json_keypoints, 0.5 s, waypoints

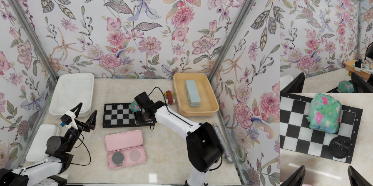R 356 -84 109, 43 11 -89, 27 -96 1, 76. L 294 183 275, 83 -43 37, -46 -89 1, 82. Camera -128 -48 898, 64 -1 -77, 0 -100 1
{"right": {"points": [304.0, -97.2, 216.5, 343.1, -38.2, 108.5, 369.0, -130.2, 109.9]}, "left": {"points": [194.5, 234.0, 231.3, 270.3, 137.7, 275.6, 317.2, 228.1, 274.8]}}

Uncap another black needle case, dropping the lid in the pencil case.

{"right": {"points": [127.3, 16.4, 205.5, 163.2, 83.4, 101.1, 200.6, -4.8, 101.3]}, "left": {"points": [194.5, 234.0, 232.2, 268.8, 136.8, 277.0, 316.9, 226.3, 276.3]}}
